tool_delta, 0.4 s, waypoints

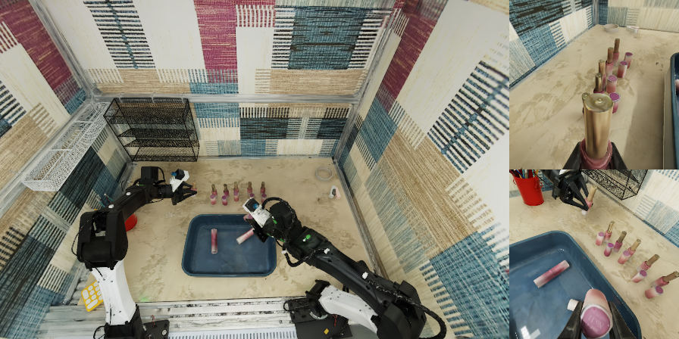R 0 703 391, -65 49 58, 60 -13 79, 24. L -252 782 565, 83 42 37, 39 3 -92, 24. Camera 911, 1 75 66, 100 -2 0

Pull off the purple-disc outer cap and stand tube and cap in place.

R492525515484483521476 L478477548486525500476
